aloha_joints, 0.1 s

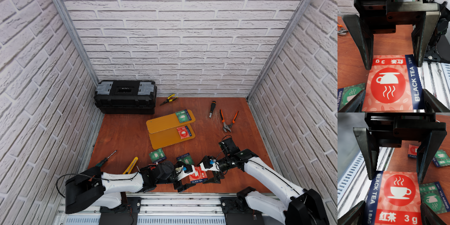R joints 25 62 35 -48 -53 -71, 121 -105 132, -18 79 -58, 98 21 -1, 77. L joints -67 74 24 24 11 6, 111 -47 126, 16 -89 -42, -98 -18 0, 77. Camera -115 62 931, 61 0 -79, 0 -100 0
[-1.167, 1.295, 0.424, 0.425, 0.197, 0.106, 0.87, 0.428, 1.084, 0.619, -0.839, -0.920, -1.243, 0.87]

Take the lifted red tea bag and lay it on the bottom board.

[-1.167, 1.297, 0.424, 0.429, 0.197, 0.106, 0.82, 0.428, 1.084, 0.619, -0.839, -0.920, -1.243, 1.00]
